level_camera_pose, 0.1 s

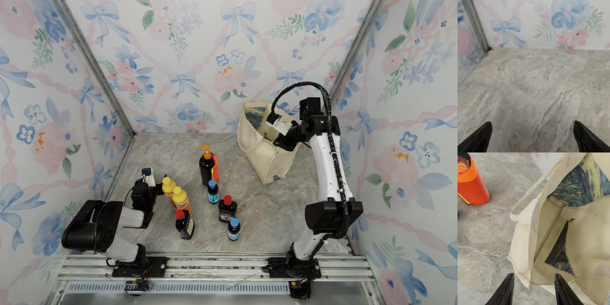R 206 563 529, -35 78 52, 58 -26 78, 41. L -349 795 490, -9 29 95, 100 2 9, 92. Camera 889, 1 78 63, 100 -1 0
R552641382465578552558474578041 L413699372491529595600502509092

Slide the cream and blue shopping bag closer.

R551641382463578550556476579040
